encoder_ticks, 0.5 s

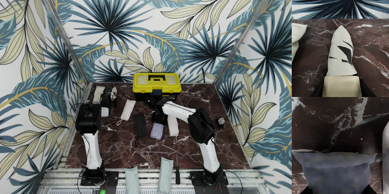R joints 39 125 95 -57 5 54, 339 -44 18, 9 -3 -100, -25 -97 1, 55. L joints 1 125 65 28 0 0, 549 315 14, 84 1 -55, 2 -100 0, 51. Camera -110 61 881, 62 -1 -78, 0 -100 1
2495,3468,3130,1400,2104,2658,55,2062,3467,2782,2369,2045,2051,51

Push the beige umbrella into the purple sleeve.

2495,3463,3142,1382,2104,2658,15,2061,3447,2778,2360,2045,2050,10
